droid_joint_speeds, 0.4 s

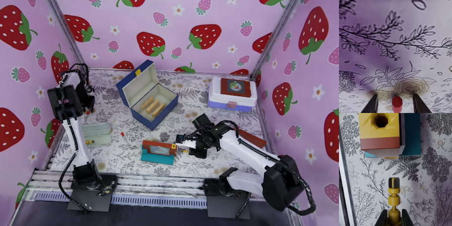R joints 36 64 38 -49 -17 -44, 143 -140 87, 3 38 -92, 99 -14 -2, 18. L joints 19 140 116 -76 -4 20, 400 451 16, -19 1 -98, -4 -100 0, 42. Camera -194 -42 911, 56 1 -83, 4 -100 1

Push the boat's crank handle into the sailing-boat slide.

[0.09, 0.06, -0.03, 0.09, 0.00, 0.02, 1.00, 0.00, 0.00, 0.01, -0.01, 0.00, 0.00, 0.54]
